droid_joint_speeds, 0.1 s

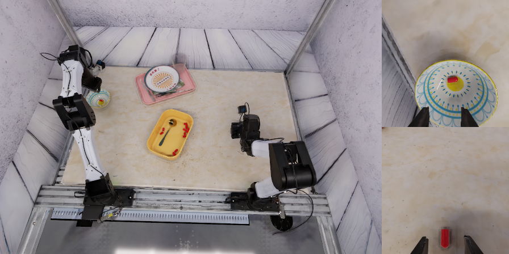R joints 8 86 25 22 -1 -1, 355 -251 55, 77 12 -63, 16 -99 0, 35. L joints 16 144 142 -77 0 40, 503 454 108, 19 6 -98, -37 -92 -13, 30. Camera -165 -37 951, 48 1 -87, 3 -100 1

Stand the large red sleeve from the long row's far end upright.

[0.03, 0.51, -0.35, 1.49, 0.04, 0.08, 0.60, 0.00, 0.00, 0.00, 0.00, 0.00, 0.00, 0.64]
